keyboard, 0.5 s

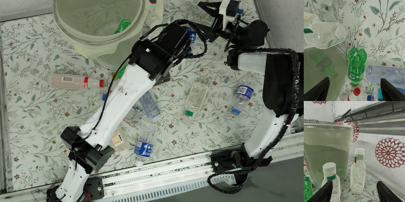R 150 581 393, -89 -13 43, 44 -3 90, 72. L 3 622 235, -6 94 35, 31 35 -88, 79. Camera 771, 0 98 17, 100 0 0

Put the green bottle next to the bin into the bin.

L> a6 f18 w4 k2 e1 j1
